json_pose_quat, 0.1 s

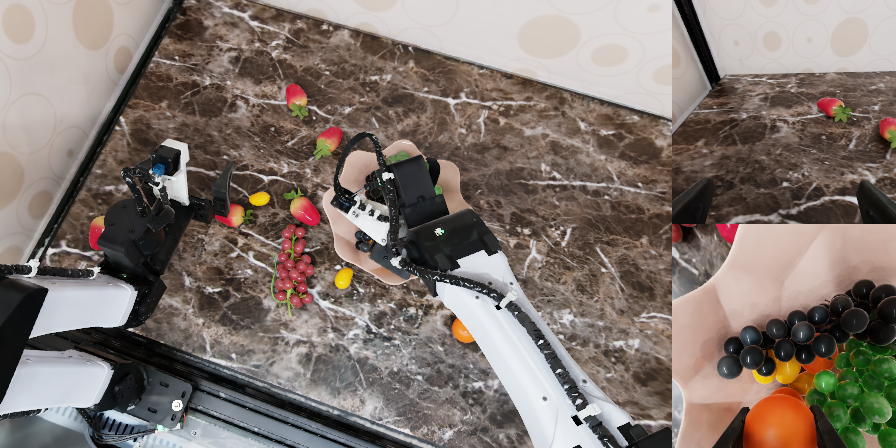R 352 -14 87, 25 19 -95, 96 -21 21, 40. L 363 317 106, 97 7 -23, 6 -100 -7, 94. Camera 156 14 748, 27 9 -96, 33 -94 0
{"right": {"position": [0.352, -0.014, 0.087], "rotation": [0.006, 0.763, 0.627, 0.157], "gripper": 0.040}, "left": {"position": [0.363, 0.317, 0.106], "rotation": [0.043, -0.784, -0.001, -0.619], "gripper": 0.094}}

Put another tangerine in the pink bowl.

{"right": {"position": [0.357, -0.015, 0.065], "rotation": [0.009, 0.760, 0.631, 0.152], "gripper": 0.036}, "left": {"position": [0.363, 0.317, 0.107]}}
